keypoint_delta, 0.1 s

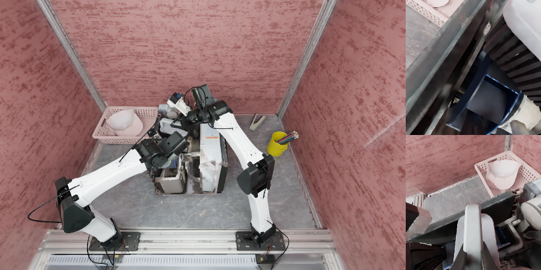R -124 568 507, -84 53 14, 30 23 93, 15. L -152 656 424, -11 76 65, 84 -28 46, 0. Camera 885, 0 79 62, 100 0 0

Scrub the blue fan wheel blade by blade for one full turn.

R503506500507508511498502482 L504507505498502498498502498
